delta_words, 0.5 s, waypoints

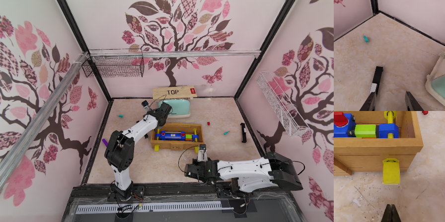R 185 802 297, 3 67 75, 100 0 -5, 2. L -140 706 545, -55 54 64, 75 -1 66, 35. Camera 888, -1 77 64, 100 1 0

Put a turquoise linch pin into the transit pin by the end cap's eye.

R right 0 close 1 L left 159 down 56 away 103 tipnear 1 ccw 24 tipright 2 open 1
